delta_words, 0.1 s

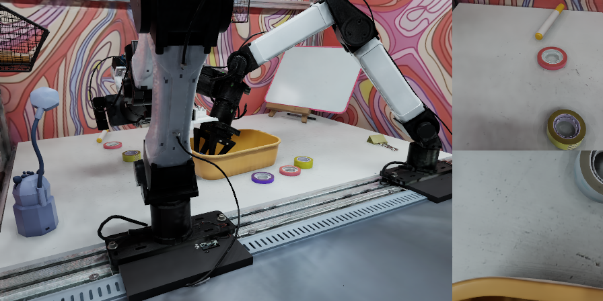R -49 277 757, -36 87 -33, -64 3 77, 50. L -243 178 766, -54 39 74, 81 1 59, 92. Camera 320, 0 32 95, 100 0 0

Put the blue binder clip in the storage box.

R left 5 down 20 away 6 tipaway 1 cw 2 tipleft 3 close 11 L right 0 tipaway 0
